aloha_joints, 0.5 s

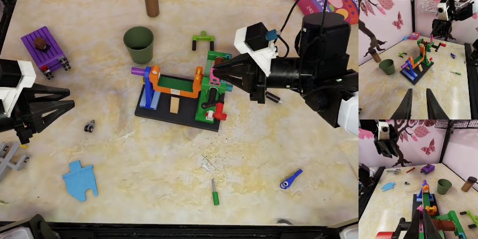R joints 16 84 53 2 -59 -26, 318 -62 224, 20 94 -26, 98 -20 1, 8. L joints 21 66 51 -56 72 68, 250 231 233, 45 -85 -30, -88 -47 1, 24. Camera -2 12 712, 41 1 -91, 1 -100 -1
[0.363, 1.149, 0.896, -0.972, 1.257, 1.195, 0.26, 0.271, 1.468, 0.918, 0.032, -1.031, -0.454, 0.09]

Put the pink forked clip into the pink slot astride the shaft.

[0.363, 1.149, 0.896, -0.972, 1.257, 1.195, 0.25, 0.258, 1.477, 0.865, 0.175, -1.059, -0.392, 0.00]
